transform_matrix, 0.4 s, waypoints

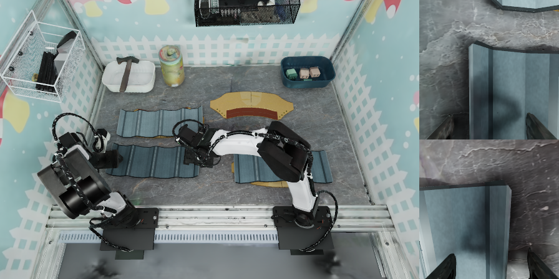R 219 72 22, 20 22 -95, -4 -97 -24, 66. L 229 410 21, 42 -14 -90, -5 -99 14, 66. Camera -169 4 902, 48 1 -88, -1 -100 -2
right matrix: 0.978 -0.044 0.202 0.219 -0.090 -0.970 0.224 0.072 0.187 -0.238 -0.953 0.022; gripper: 0.066
left matrix: 0.908 -0.046 0.416 0.229 0.016 -0.989 -0.144 0.410 0.418 0.137 -0.898 0.021; gripper: 0.066

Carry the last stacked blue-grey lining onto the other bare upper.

right matrix: 0.980 -0.045 0.195 0.219 -0.090 -0.970 0.225 0.074 0.179 -0.238 -0.955 0.023; gripper: 0.005
left matrix: 0.908 -0.047 0.416 0.229 0.015 -0.989 -0.145 0.410 0.419 0.138 -0.898 0.021; gripper: 0.005
